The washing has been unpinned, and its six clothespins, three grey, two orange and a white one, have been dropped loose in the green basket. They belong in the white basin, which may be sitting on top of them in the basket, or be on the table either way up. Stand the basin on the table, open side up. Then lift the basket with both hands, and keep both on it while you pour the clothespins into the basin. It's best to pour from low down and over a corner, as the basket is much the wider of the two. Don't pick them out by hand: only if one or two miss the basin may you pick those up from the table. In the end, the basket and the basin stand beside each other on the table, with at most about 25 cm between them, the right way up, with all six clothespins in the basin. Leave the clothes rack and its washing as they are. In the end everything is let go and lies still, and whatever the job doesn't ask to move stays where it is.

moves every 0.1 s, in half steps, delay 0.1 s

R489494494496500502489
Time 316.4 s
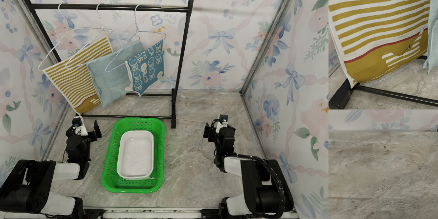C551 R573691382511533594599495490093 L410682378477510597597502523093

R478490489492498501489
R465480483485500504483
R453468482482500504489
R444468481476500505484
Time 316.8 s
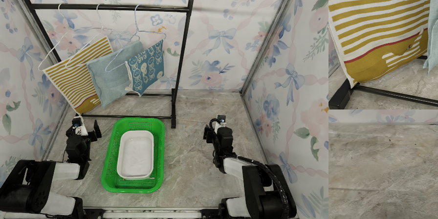C551 R569691380509538592600495492074 L410682378477510597597502523093

R442480474469502504489
R435496466461504505483
R432504464458504506488
R456506469466506502494
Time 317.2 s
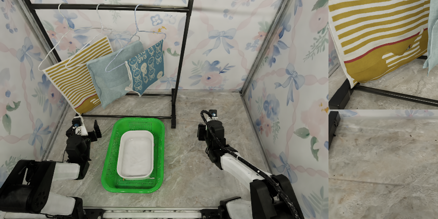C551 R558686378504546589600497497056 L410682378477510597597502523093

R457506467466508502489
R450510467464508501489
R442506471468506503494
R440506470465506503489
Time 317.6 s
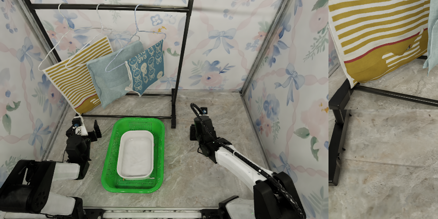C551 R545685374500561579600500499040 L410682378477510597597502523093

R440510467463506502489
R437508467465506503494
R434508465465504503500
R433510462463504502500
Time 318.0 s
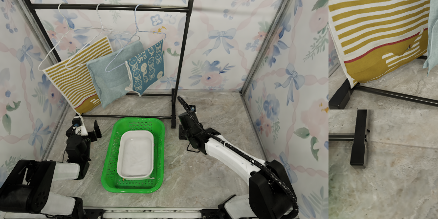C551 R532685371497573568600503501029 L410682378477510597597502523093

R432510464463504502500
R426512462462502504500
R429514458461502505500
R431516458462500507500
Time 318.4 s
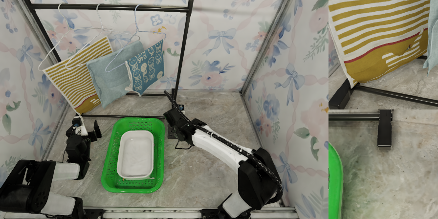C551 R519685368494583556600506501029 L410682378477510597597502523093

R430518457462500507500
R433522457462498507500
R436520459464498505500
R457518465472498504500
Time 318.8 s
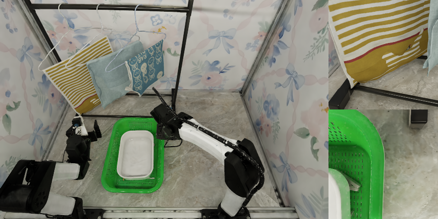C551 R507687365489590542599511502029 L410682378477510597597502523093

R466516469476498502500
R472518471479498502500
R470516477480498503500
R474516478482498501500
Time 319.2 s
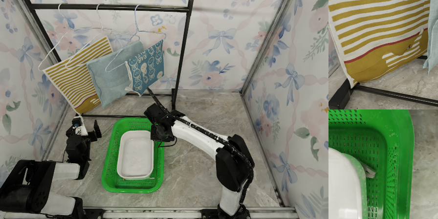C551 R500690362486594532599514502029 L410682378477510597597502523093

R480512480484498501500
R480510483487498500500
R482508484487498500500
R482510484488498499500
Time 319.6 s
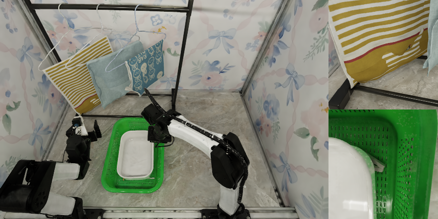C551 R497692360484595527599516502029 L410682378477510597597502523093

R484510485488498499500
R489508484490498497500
R492504487491500498500
R497502488494500498500
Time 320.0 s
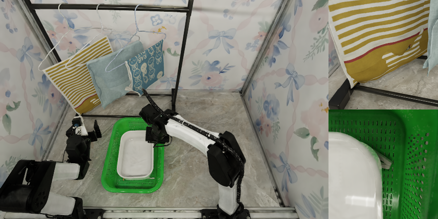C551 R495693359483596523599517502029 L410682378477510597597502523093

R498500489
R499500492
R499502492
R500502493
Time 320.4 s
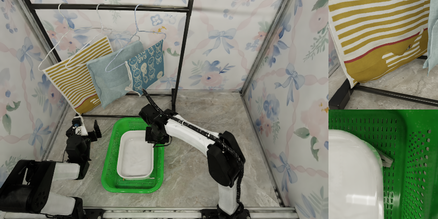C551 R494693359483596522599517502029 L410682378477510597597502523093

R502504494
R502502497
hold
hold
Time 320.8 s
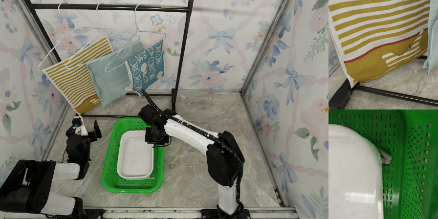C551 R495693358484596521599516502029 L410682378477510597597502523093

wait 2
R492520504
R488538506
R488536506
R489544504
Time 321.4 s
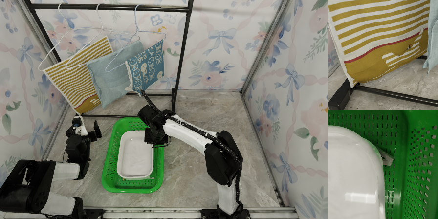C551 R493696359484597521599516502029 L410682378477510597597502523093

R491544506500500503500
R492546507
R494544505
R494532505
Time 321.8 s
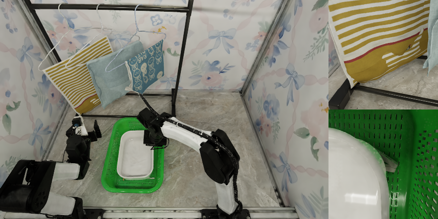C551 R492701359484597520599516502029 L410682378477510597597502523093

R495526504
R496526505
R499528502
R500532500
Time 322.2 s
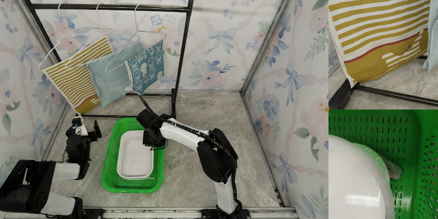C551 R491703360483596521598517502029 L410682378477510597597502523093

R500532500
R500526500
R501520498
R502516497
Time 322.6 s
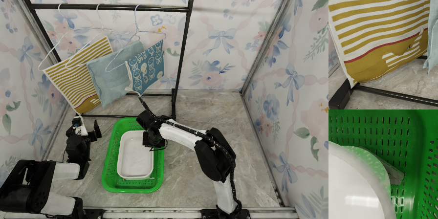C551 R490706361483596521599517502029 L410682378477510597597502523093

R504514495499500502471
R504514495499500502471
R504514495500500500491
R505512496
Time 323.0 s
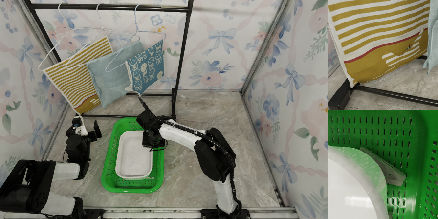C551 R490707361482596521598518502005 L410682378477510597597502523093

R505510496
R505510496
R505510496
R505510496
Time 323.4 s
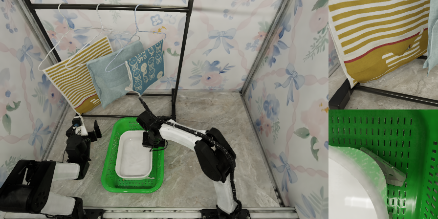C551 R490707361482596521598518502005 L410682378477510597597502523093

R505510496
R505510496
R505510496
R505510496
R505510496
R505510496
R505510496
R505510496
R505510496
R505510496
R506510495
R506480495
R508450493
R508422493
R504394498
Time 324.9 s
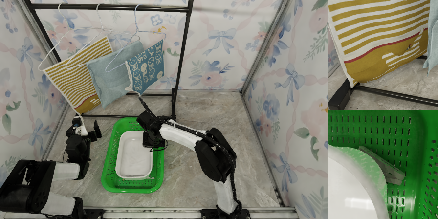C551 R491706360483596520599517502005 L410682378477510597597502523093

R499388502
R503382500 L503500500496500499495
R506382495 L506502499491502498495
R508378493 L508500499490502497500
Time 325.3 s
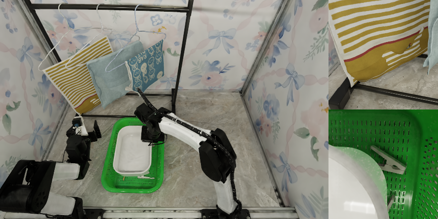C551 R490694361483597520599517502005 L410683378477512597597503522090

R518378493 L513494500488504496495
R531386489502498497496 L514496501484504495500
R540402487 L517502500481504496500
R564426491501494496496 L518508499475506493500
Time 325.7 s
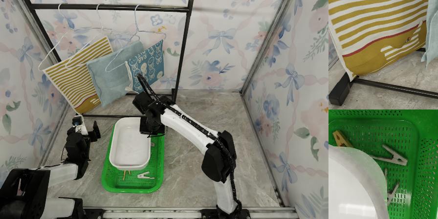C551 R490677361481596522598519502005 L411682377478518596598503521084

R586450492501492496496 L522514497470506493500
R602462494502490497496 L521514496470506493500
R605458497504488501496 L525514494468508493492
R597456498508484506496 L524518491466508492492
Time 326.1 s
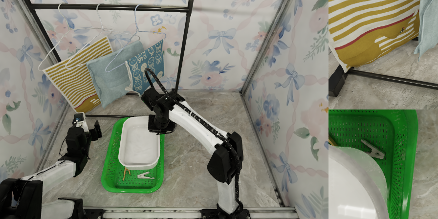C551 R501674361486597519599514503005 L413682377481530594598503519082

R588462496508482506496 L527516491466508492495
R584470498510482507496 L528516489464508491495
R582472502510480507496 L528516489463508492495
R582472502508480509496 L528514486463508492500
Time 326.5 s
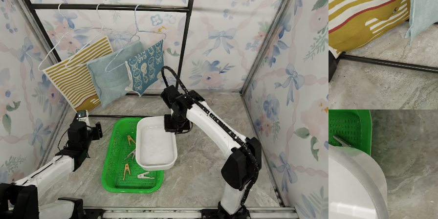C551 R517673360486597518599513506005 L417683377486545588599502515073

R580470503511480508496 L529514485462508491495
R580472500511480508496 L529518485459508491500
R580472498511480508496 L529522485459508491500
R580472498510478507496 L529524482459508491500
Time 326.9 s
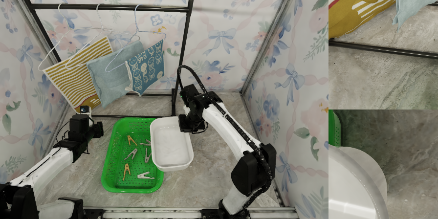C551 R532674361485597517599514510005 L421683377491559580599501511068

R580474498510478507496 L530524480459508491500
R576478495508478506496 L530518480459506491500
R579480492508478506496 L530516480459506491492
R580480488506476505496 L528516479459508491492
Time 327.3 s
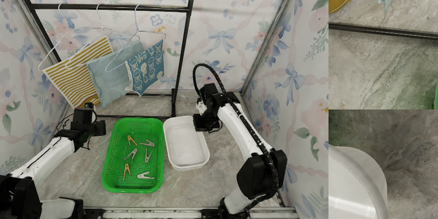C551 R546674362483597517598514515005 L425684376496573569600498507066

R578480486506476505496 L527516478459508491500
R575490484506476505496 L528516476459508491500
R570500483506476505496 L528514476459508491500
R566508482504478505496 L527514475459508491500
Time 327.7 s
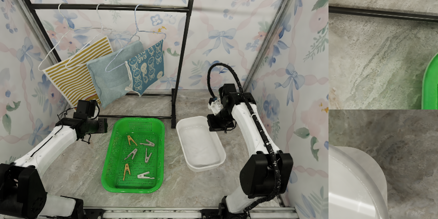C551 R561675362482597517597515520005 L428685375501584555600496504060

R546526489506480505496 L525514474459508491500
R525544494506482505496 L526514472458508493500
R511558496506484505496 L526514472458506493500
R505558504509488504496 L525512471458508493500
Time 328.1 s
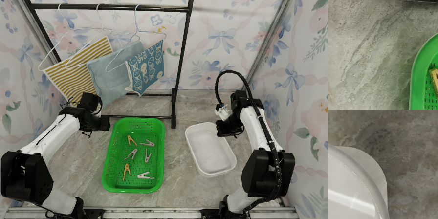C551 R570684360481597512596515525005 L432686375506592540600493502060

R502560511512492504496 L523512470456508492500
R499560514514494505496 L521512468459508491500
R500558517514496505496 L521512468459508491500
R498550519512496504496 L517512468460508493500
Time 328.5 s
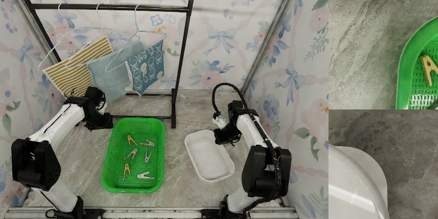C551 R570697358481597512595515528005 L435687374511597523599489501060

R500542520511498506496 L515510471462508494500
R500534517509498504496 L512510471466508495500
R499518514509498504496 L509508472472506497500
R499512512506498505496 L507506470475506496500
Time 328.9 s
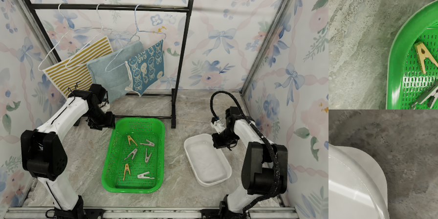C551 R570706359481597513595515528005 L437688373514599509599486500060

R498510509506498505496 L507504475475506496500
R498514506504498505496 L507506478475506496500
R498514503504498505496 L507508480475508496500
R498512503502498507496 L507508478475508496500
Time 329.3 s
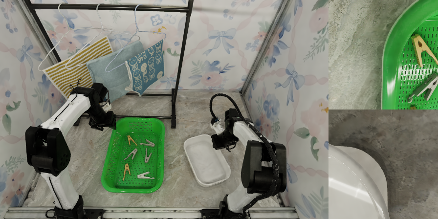C551 R570709360481597515595514528005 L439688373516599502599484499060

R498510503504498505496 L505506476475506496500
R502512501 L505504476478506496500
R503510500 L502504477482504497500
R506508499 L501502478486504499500
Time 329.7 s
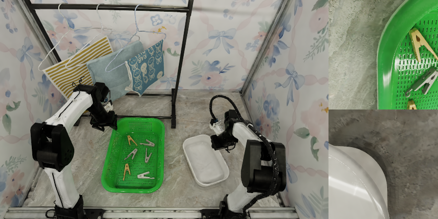C551 R569710360478596517594516529005 L440689372517598495599483498060

R507506498 L500502480488502499500
R507506498 L499502484488502499500
R508506499 L501502486488502499500
R508504499 L500502487491502498500
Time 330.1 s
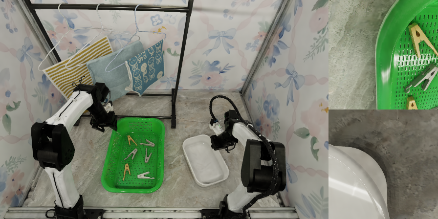C551 R569711360477596517594517529005 L440689371517598492598482498060

R508504499 L500502490
R508504499 L498500493
R507504498
R506504499
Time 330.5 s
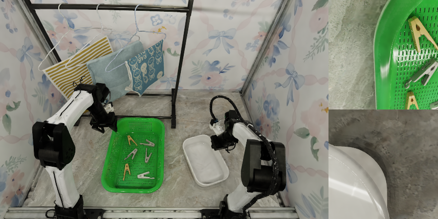C551 R569711360477596517594517529005 L440689370518598489598482497060

R503502500
hold
hold
hold
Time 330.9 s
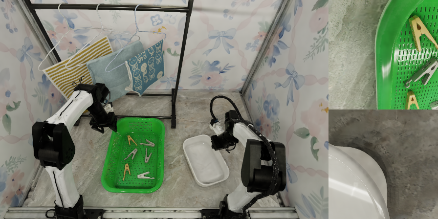C551 R569711360477596517594517530005 L440689370518598489598482497060

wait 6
R501502498498500499532
R501502498498500499532
R498500499499502502521
R490486503
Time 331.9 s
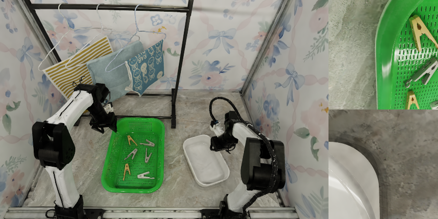C551 R571713360480597515594515530035 L440689370518598489598482498060

R491482506505502506500
R489482504504502505500
R496458502504502505500
R502434497504500505500
R493402492505502504500
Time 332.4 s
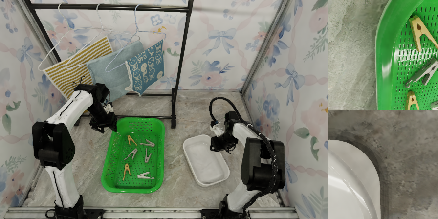C551 R571712359480597514594515530035 L440689370518598489598482497060

R481386486505502504500
R449406474500504503506
R427434467496506505506
R414458465492508504500
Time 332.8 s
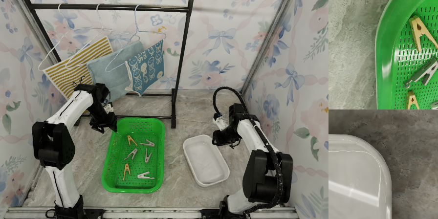C551 R568696359480596520595514530039 L440689370518598489598482497060

R416472469493512502505
R419476474496516502505
R418478478500518500500
R420486480498520499506
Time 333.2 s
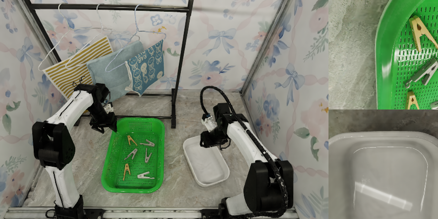C551 R553692354477596518594517529045 L440689370518598489598482497060

R422492481498520499506
R422494484500522497500
R422492486501522498505
R422490491504524498505
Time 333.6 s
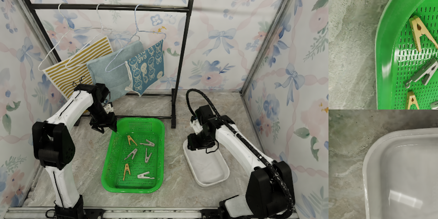C551 R539691349478596516595517526052 L440689370518598489598482497060

R420486497506526499500
R416482502507528500505
R415480506504530501505
R421484505504530501500
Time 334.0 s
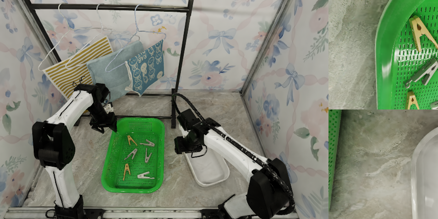C551 R525689345479596517596518520058 L440689370518598489598482497060

R446488509503526500500
R455496506503526500500
R461500508501524498500
R458502506501522498500
